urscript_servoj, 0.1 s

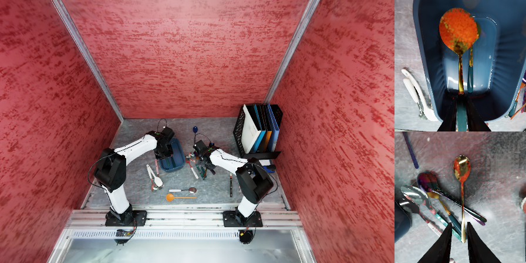R joints 37 96 62 -41 11 51, 298 -125 69, 33 -3 -94, -26 -96 -6, 25. L joints -28 106 80 -56 -3 -49, 330 132 89, 15 -2 -99, 35 -94 7, 13. Camera -131 -58 901, 64 -1 -77, 0 -100 1
servoj([0.6402, 1.6835, 1.0759, -0.7076, 0.1999, 0.8928]) # right
rq_move(185) # right
servoj([-0.4948, 1.8473, 1.4010, -0.9860, -0.0544, -0.8620]) # left
rq_move(217) # left

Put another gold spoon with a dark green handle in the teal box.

servoj([0.6392, 1.7155, 1.0536, -0.7146, 0.2241, 0.9059]) # right
rq_move(187) # right
servoj([-0.4920, 1.8138, 1.4081, -0.9800, -0.0563, -0.8520]) # left
rq_move(255) # left
